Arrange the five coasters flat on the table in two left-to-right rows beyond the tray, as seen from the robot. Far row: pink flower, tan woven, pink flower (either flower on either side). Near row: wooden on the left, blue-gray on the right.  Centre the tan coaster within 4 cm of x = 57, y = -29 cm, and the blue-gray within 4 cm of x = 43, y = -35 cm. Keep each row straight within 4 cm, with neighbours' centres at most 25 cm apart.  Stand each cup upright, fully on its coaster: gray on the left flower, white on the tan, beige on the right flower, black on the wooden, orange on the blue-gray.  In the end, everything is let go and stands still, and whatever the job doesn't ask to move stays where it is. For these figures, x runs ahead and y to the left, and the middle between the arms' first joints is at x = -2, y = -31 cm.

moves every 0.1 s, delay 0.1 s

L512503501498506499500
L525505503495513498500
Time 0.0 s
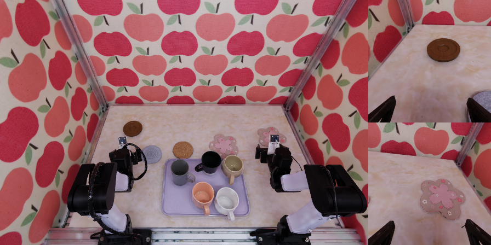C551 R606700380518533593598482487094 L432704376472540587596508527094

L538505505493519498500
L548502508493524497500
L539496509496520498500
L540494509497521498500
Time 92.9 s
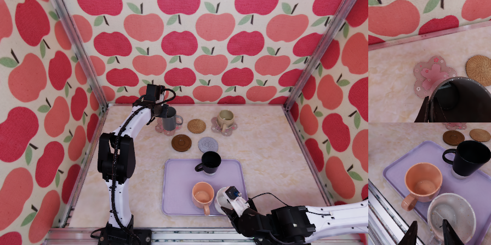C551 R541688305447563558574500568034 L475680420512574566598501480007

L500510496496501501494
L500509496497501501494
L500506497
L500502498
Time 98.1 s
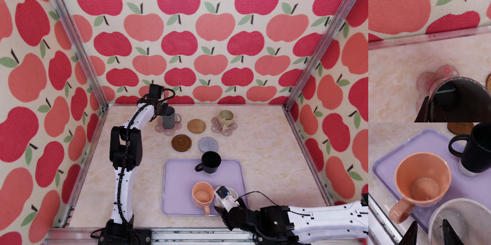C551 R537700309449566555573500569034 L472693434507577563599501488007

L499496502
L499496502
L500497501
L501497501
L502497500
L503497500
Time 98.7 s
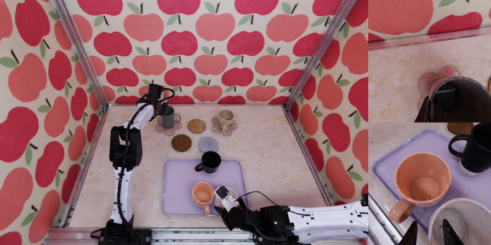C551 R537700309449566555573500569034 L471693434506577564599501489007

L503499499
L502499499
L502500499
hold
R500500500500500500466 L501507497
R500500500500500500466 L500514496497500500494
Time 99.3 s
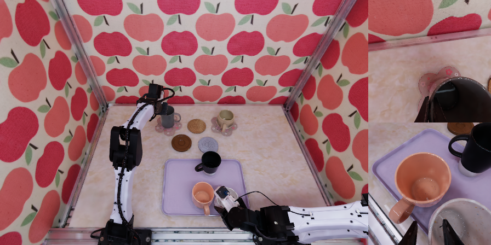C551 R537700309449566555573500569013 L471693434506577564599501489007

R500501499500500500487 L498526489493500501494
R500502500500500500493 L497536482488500502494
R500502500500500500493 L497525482488500502529
R500502500500500500493 L498511483490500502529
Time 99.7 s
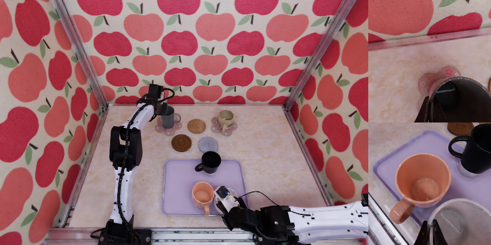C551 R537699309448566555573500569008 L471693434506577564599501489010

R496494501501501503493 L499496482492500501521
R491486503502501506493 L500483482495501501500
R490484503502502507493 L499485482495501501500
R489471504502502508493 L503477465494502501500
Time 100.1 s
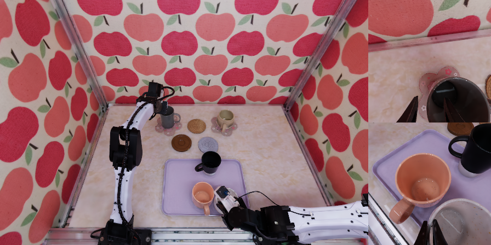C551 R537699309448566555573500569008 L471690434506577563599501489034

R487456504503502510493 L508468450494504501500
R490447507503502509493 L512471438492505501500
R492440509503502510493 L515480436491506502500
R495440510503502509493 L515495438489506502500
